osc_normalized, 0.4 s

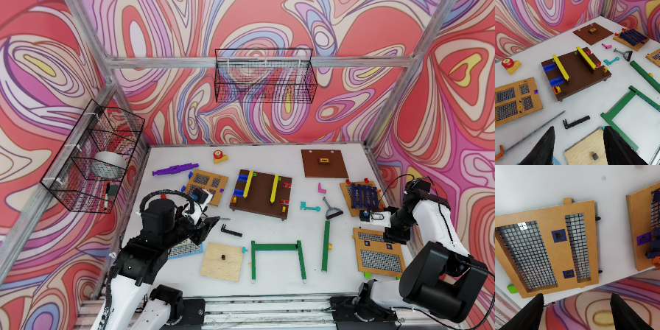R 221 -428 110, 11 -7 -99, 94 -32 12, 65. L 216 172 264, 66 -56 -50, -65 -76 1, 46. Camera -119 63 905, 63 -1 -77, -2 -100 -1

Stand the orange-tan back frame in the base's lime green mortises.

[-0.023, -0.046, -0.059, 0.033, 0.059, 0.117, -0.42, 0.001, -0.001, -0.002, 0.000, 0.000, 0.000, 0.02]
